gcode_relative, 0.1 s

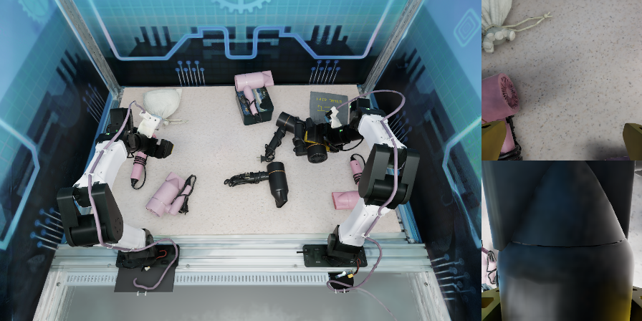R 368 -257 128, 22 65 -72, 1 -74 -67, 65. L 362 295 139, 53 -27 -80, -42 -91 3, 89. Camera -172 -1 943, 50 0 -87, 0 -100 0

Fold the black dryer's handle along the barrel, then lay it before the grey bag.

T1 G91 G1 X-7.2 Y-7.8 Z-7.9 A-0.6 B0.0 C-0.5 S24.1
T2 G91 G1 X-1.2 Y12.2 Z-4.0 A0.2 B-0.4 C2.7 S89.9
